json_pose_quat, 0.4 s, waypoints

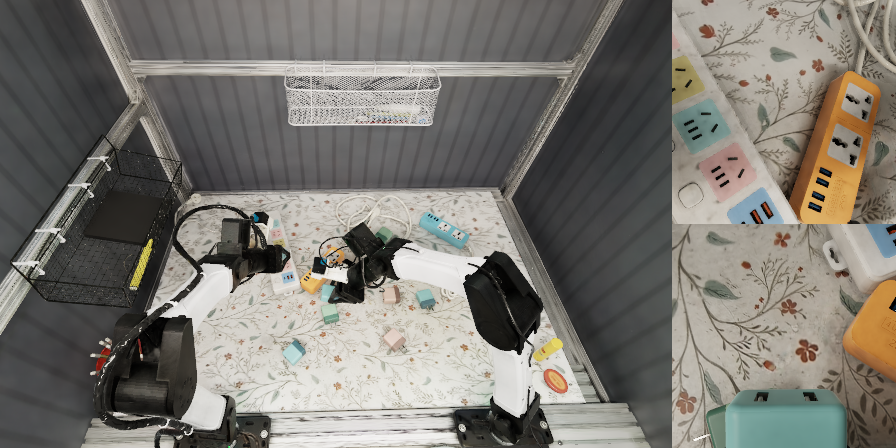R 304 60 80, -1 61 -79, 99 -9 -8, 39. L 388 202 137, 58 -43 -69, -26 -90 34, 47. Camera -114 66 874, 64 -2 -77, -3 -100 0
{"right": {"position": [0.304, 0.060, 0.080], "rotation": [0.245, -0.707, -0.630, -0.209], "gripper": 0.039}, "left": {"position": [0.388, 0.202, 0.137], "rotation": [0.212, 0.917, -0.067, 0.330], "gripper": 0.047}}

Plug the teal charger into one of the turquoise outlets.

{"right": {"position": [0.347, 0.027, 0.142], "rotation": [0.341, -0.679, -0.563, -0.325], "gripper": 0.000}, "left": {"position": [0.351, 0.138, 0.157], "rotation": [0.362, 0.901, 0.031, 0.237], "gripper": 0.046}}
